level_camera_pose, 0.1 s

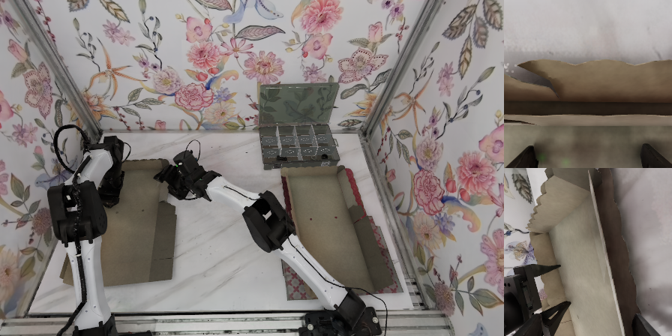R -296 848 573, -80 53 28, 50 84 -19, 69. L -484 882 543, -35 94 -3, -11 -1 99, 80. Camera 900, 2 79 61, 100 -2 0
R426712393420553528550584481069 L379720386465594497489499599080

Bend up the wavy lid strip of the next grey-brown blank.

R427711394421554530550584481070 L380722385466594496489500599080
